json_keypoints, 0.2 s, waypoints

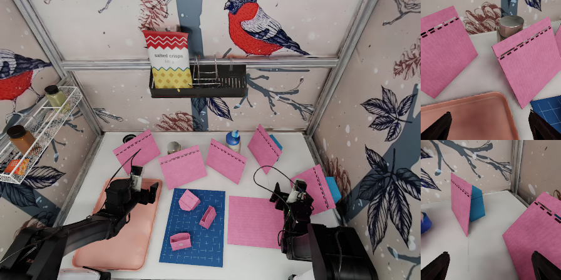R 355 -341 113, 96 -17 -20, -19 -98 -7, 95. L 367 232 106, 87 -17 -46, -21 -98 -4, 91. Camera -86 -64 875, 67 4 -74, 4 -100 -2
{"right": {"points": [238.9, -320.9, 137.1, 365.5, -285.0, 117.0, 343.8, -397.8, 108.5]}, "left": {"points": [262.1, 252.1, 160.3, 355.6, 177.9, 103.2, 378.7, 286.6, 108.1]}}

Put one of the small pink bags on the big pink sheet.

{"left": {"points": [261.9, 222.7, 173.1, 334.0, 144.4, 95.0, 371.1, 247.9, 103.2]}}
